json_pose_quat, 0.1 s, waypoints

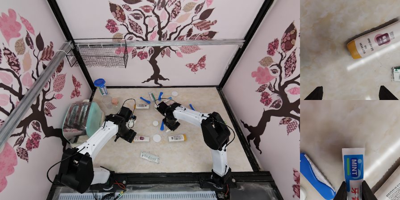R 321 -79 43, 13 -13 -98, -76 -65 -2, 19. L 233 209 99, 15 -8 -99, -48 -88 0, 73. Camera -127 63 881, 64 0 -77, -1 -100 -1
{"right": {"position": [0.321, -0.079, 0.043], "rotation": [0.031, 0.906, -0.414, 0.086], "gripper": 0.019}, "left": {"position": [0.233, 0.209, 0.099], "rotation": [0.021, 0.965, -0.248, 0.081], "gripper": 0.073}}

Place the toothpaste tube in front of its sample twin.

{"right": {"position": [0.321, -0.083, 0.021], "rotation": [0.043, 0.901, -0.421, 0.094], "gripper": 0.004}, "left": {"position": [0.233, 0.209, 0.098], "rotation": [0.021, 0.965, -0.249, 0.078], "gripper": 0.074}}
